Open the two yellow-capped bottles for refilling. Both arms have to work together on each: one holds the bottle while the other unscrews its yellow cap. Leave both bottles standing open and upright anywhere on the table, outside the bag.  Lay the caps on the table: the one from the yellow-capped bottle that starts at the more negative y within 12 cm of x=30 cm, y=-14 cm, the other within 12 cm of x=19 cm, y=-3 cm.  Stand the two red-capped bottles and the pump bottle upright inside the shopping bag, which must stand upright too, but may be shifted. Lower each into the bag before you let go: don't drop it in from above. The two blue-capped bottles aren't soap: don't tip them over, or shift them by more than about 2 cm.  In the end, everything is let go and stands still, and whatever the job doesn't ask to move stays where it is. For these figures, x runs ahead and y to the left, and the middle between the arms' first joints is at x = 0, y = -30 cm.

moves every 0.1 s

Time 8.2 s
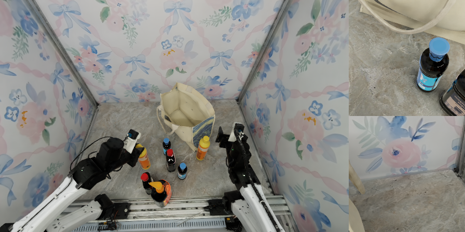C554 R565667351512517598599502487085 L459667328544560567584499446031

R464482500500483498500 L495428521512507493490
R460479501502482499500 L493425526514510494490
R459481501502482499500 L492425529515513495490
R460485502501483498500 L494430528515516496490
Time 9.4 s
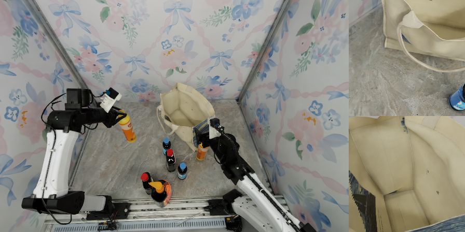C554 R533662351467520592594499534085 L441639356555561557573499431031

R463478503506485501500 L499457509504514498490
R460475502507484502500 L500455510502513496490
R456475502507482502500 L501465505504511496490
R454476502507481502500 L506478491504509497490
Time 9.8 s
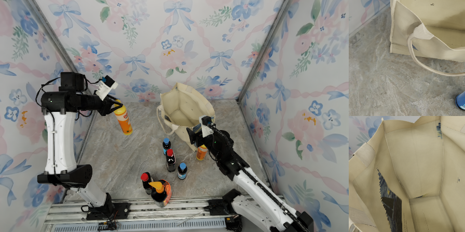C554 R521660352454520586588500547085 L437632363557563552569498427031

R457476502507482502500 L511483482503509496490
R455477502507481503500 L513480484505508495490
R454478501507480503500 L512476490509507494490
R456479501507481503500 L512475494510507494490
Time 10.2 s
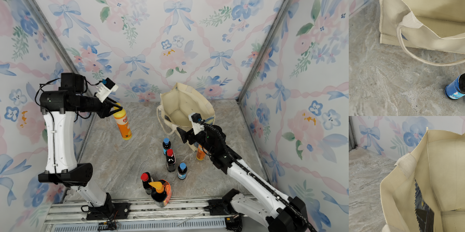C554 R509659353439519577578500562085 L438633360559565548567494426031

R454480500507480504500 L511477496510506495490
R452481500508479504500 L509479496509505496490
R456481500508481504500 L506485498507503497490
R455484500507480505500 L502490498505501498490
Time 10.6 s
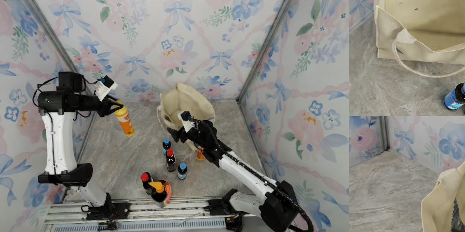C554 R496659354426517565566501575085 L440628359563560550564497423031

R454484500507480505500 L501494497
R458484500507481505500 L500498498
R456486499507480505500 L500503500
R454488498507479505500 L499506504497499501490
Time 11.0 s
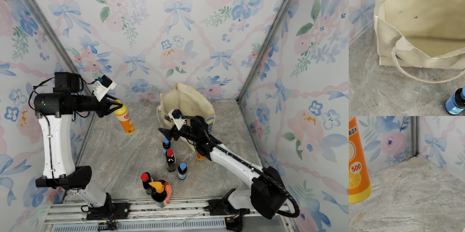C554 R484660355415514551552502586085 L440626358564557551563500422031

R458488498507481505500 L499507504497499501490
R457490497506481505500 L498506504
R460490497506481505500 L498506504
R460490498506482506500 L498506504
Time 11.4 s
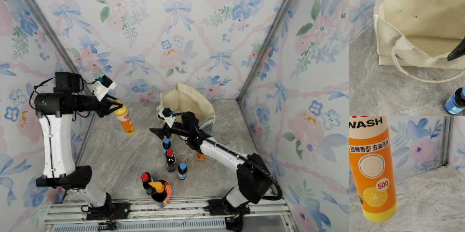C554 R472660356407511536536502593085 L440626358564558551563499422031

R471491497505486505500 L498505503
R476492496505488504500 L498502501
R478490496504489504500
R478490498504490504500 L499499499
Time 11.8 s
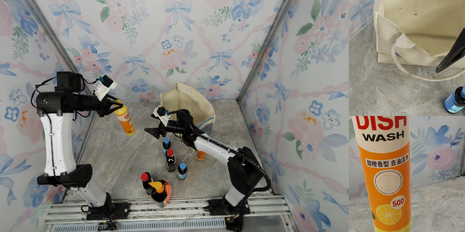C554 R465660356404508526526501597085 L440627359564559550563498422031

R480494497503491503500
R483497497502492502500
R484496497502493502500
R485495498503493502500
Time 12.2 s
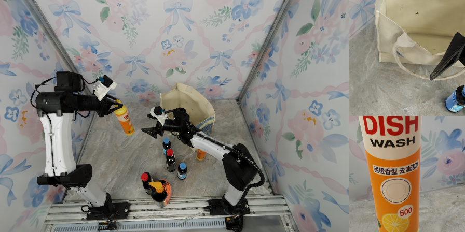C554 R461660356402507520520501598085 L440627359563559551564498423031

R485496498502493502500
R486497498502494502500
R488497498502495502500
R491497497502496502500
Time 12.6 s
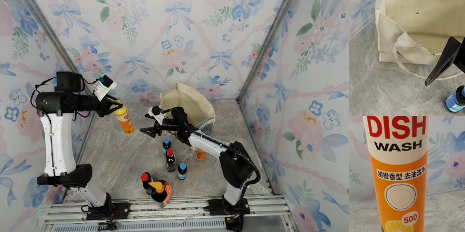C554 R459661356402506516516501599085 L440627359563559551564498423031

R493496498502497502500
R494495498502498502500
R494496499
R494497499
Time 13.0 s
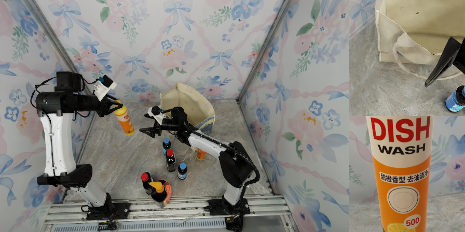C554 R458660355401505515515500599085 L440627359563559551564498423031

R495497499
R497498499
R499498500
hold
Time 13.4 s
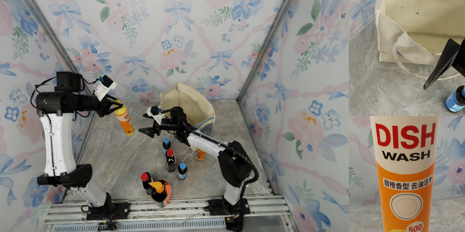C554 R457659355401504514514499599085 L440627359563559551564498423031

hold
hold
hold
R485503502
R470503503
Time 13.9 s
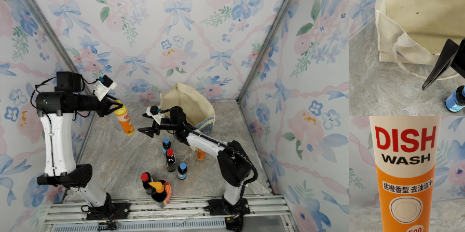C554 R457659355401504514513499599085 L440627359563559551564498423031

R465504503
R466506504
R473506507498503498500
R477505510498504498500
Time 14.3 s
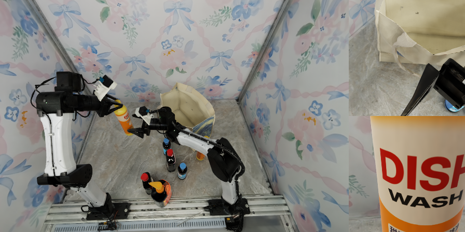C554 R443659355401502510510497599085 L440627359563559550564498423031

R481506509497504498500
R488508507497503497500
R491508506497503497500
R492508506497503497500
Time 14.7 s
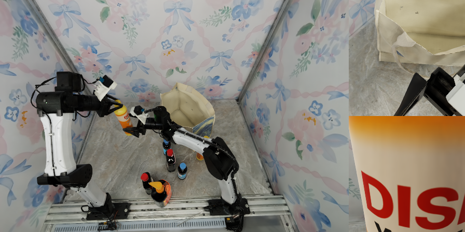C554 R438659356401503511511498599085 L440627359563559550564498423031

R491507505498503498500
R490507504498502498500
R491508504497502498500
R491507505497502498500
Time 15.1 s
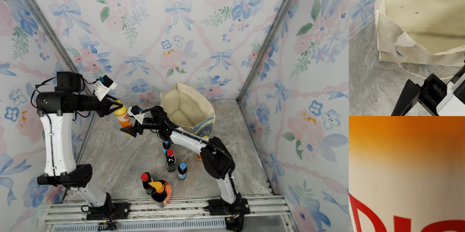C554 R435660356401502511511498599085 L440627359563559550564498423031

R493507505497502498500
R495507504498502498500
R498507503498502497500
R499507503498502497500
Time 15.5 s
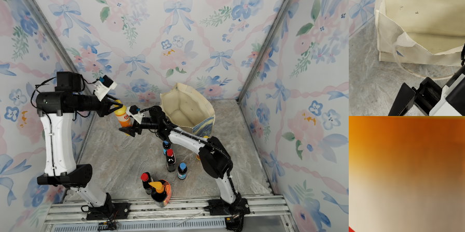C554 R434660357401503511511498599085 L440627359563559550564498423031

R500506503498502498500
R500506503498502498500
R500507503498502498500
R500507502498502498500
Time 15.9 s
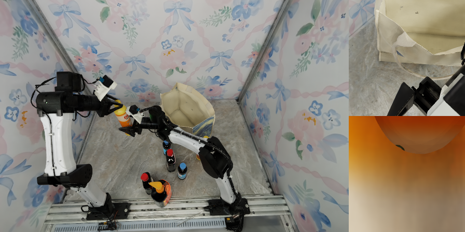C554 R434660357401504512512498599085 L440627359563559550564498423031

R500506501
R500504501
R500503500
R500502500
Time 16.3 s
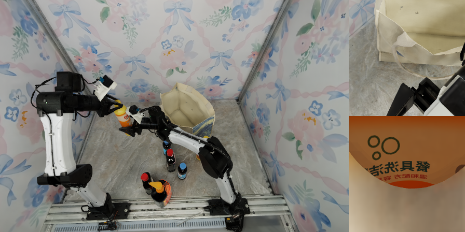C554 R433661357401505513513499599085 L440627359563559550564498423031

hold
hold
R500501500500500500460
R500501500500500500460
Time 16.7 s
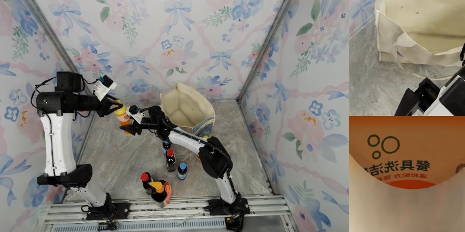C554 R433661357401505513513499599066 L440627359563559550564498423031

R500501500500500500460
R500501500500500500460
R500501500500500500460
R500501500500500500460
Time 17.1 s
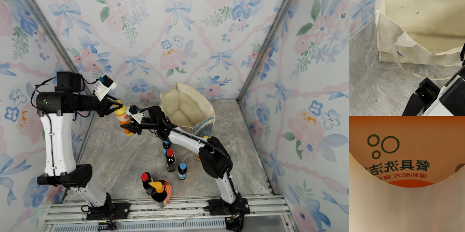C554 R433661357401505514513499599047 L440627359563559550564498423031

R500501499500500500460
R500501500500508500490 L499500500500493500490
R501501501500517500490 L499500500500487500490
R501499501500524500490 L499497500501481500490
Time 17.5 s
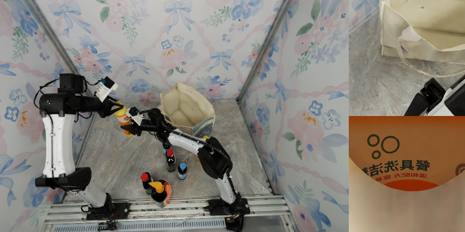C554 R433664358402506518518501598047 L439630360560561551567497426031

R503490502501529500490 L500488498504478499490
R505485504503531500490 L500483498505476498490
R507486505503532500490 L501484500505476498490
R508489505502532499490 L502486502504477498490
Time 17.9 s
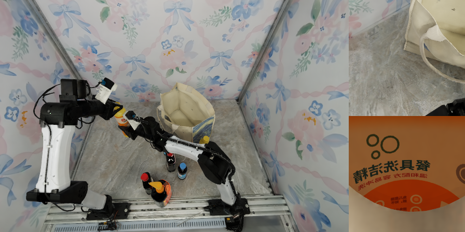C554 R432664358412506547547500588047 L438630359543562565584500445031

R509491505501532499490 L502487503503477497490
R510491504501531498490 L502487502503477497490
R509491503501530498490 L501487501504477497490
R508491502502530498490 L499486501505476497490
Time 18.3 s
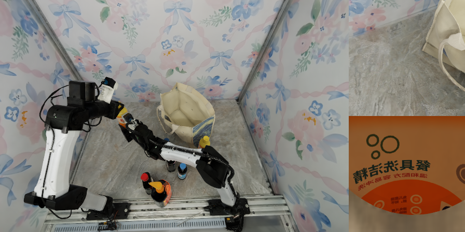C554 R434664360432507573573500569047 L439629360527562574594501465031

R505490502502529498490 L497486501505475498490
R504489502503529499490 L496491501502475499490
R505472502505529503490 L490504502497472501490
R512445506510532510490 L480513506494468504490
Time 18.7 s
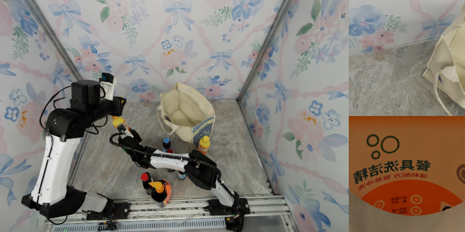C554 R431682357453522585585486551047 L444620359520552583598496479031

R516424511512526517490 L478522507492473506490
R519419512512519520490 L478525506491480508490
R518426511510513519490 L477525504491485508490
R515434509510517517490 L480523502491482508490
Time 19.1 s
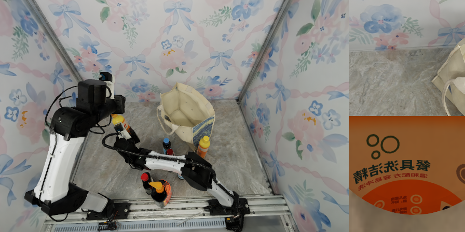C554 R433678359466518592592484537047 L443620360510552585600493493031

R512437507509514517490 L483519501491484509490
R510440505509512518490 L484516501491487509490
R509446502508507517490 L483515501491489510490
R508449501507505516490 L482516500491491510490
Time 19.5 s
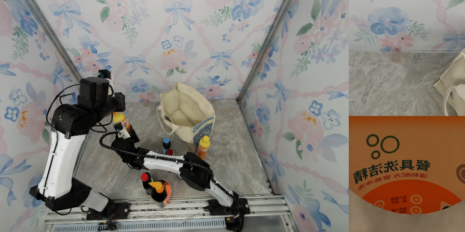C554 R434676360473515595594483529047 L443617360505552585600492499031

R506450502507504517490 L484516500491492510490
R506451502507504517490 L485517500490493511490
R506451502507504517490 L485519501490493511490
R505451501507504517490 L486523500490493511490
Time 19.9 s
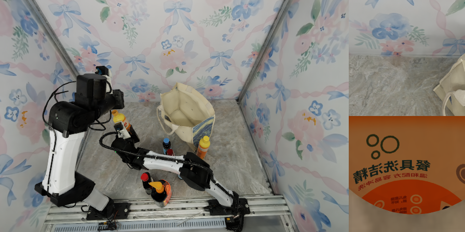C554 R434676360474515595594483529047 L442614360505551586600492499031

R505451501507503517490 L485527500489493511490
R505451501507503517490 L486526500490493511490
R505450501507503517490 L486525501490493510490
R505451501507503516490 L487524501491493510490
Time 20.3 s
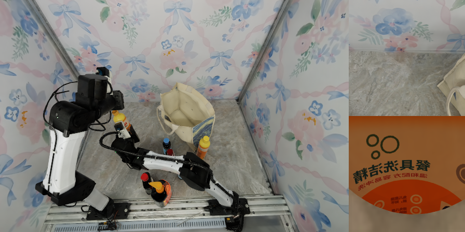C554 R434675360475514596595485527047 L441616360502553584600494501031

R504454501506502515490 L488521501492494509490
R503458500505501514490 L490516499494495507490
R503466499504500511490 L492510497496497505490
R503475499503500507490 L496506498497498503490
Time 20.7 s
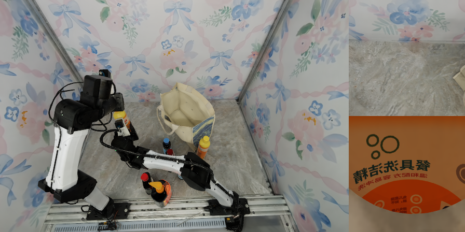C554 R434668361476507597597493525047 L439620360495558581600500506031

R502483499502499504490 L499504499
R500491499
hold
R498505500 L501496500
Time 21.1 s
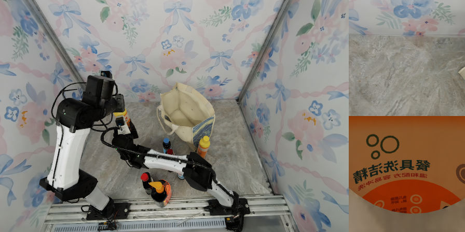C554 R435663361476504597597498524047 L439622360494560580600502506031

R498507500499499497490 L501495500
R498507500499499497490 L501496500
R498506500499499497490
R498507500 L501502501
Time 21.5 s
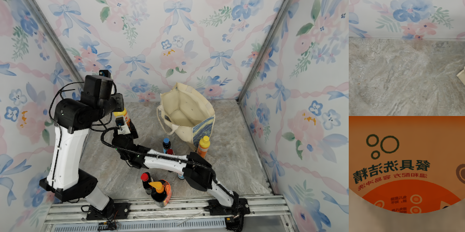C554 R435663361476505597597498525047 L438620360494559581600501506031

R498506500 L501502501
R498505500 L501502501
R499505500 L501502501
R499504500 L501502501
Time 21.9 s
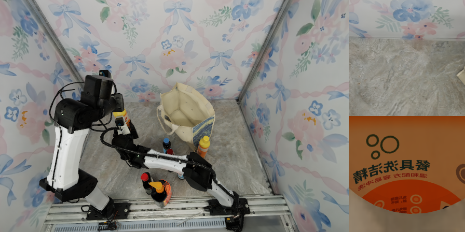C554 R435664361475506597597496525047 L438620360494559581600502506031

R499503500
R499502500
R499502500
R499502500
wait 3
R500502501
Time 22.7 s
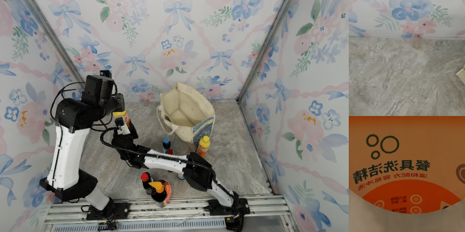C554 R435663361475506597597496525047 L439621360495559580600501506031

R500503501
R500503501
R500503501 L499496485
R500503501 L498493471500501500490
R513497503499501500490 L491493460500503500490
R527491506498502500490 L480493454500503500490
R538486507497503499490 L474495456500504500490
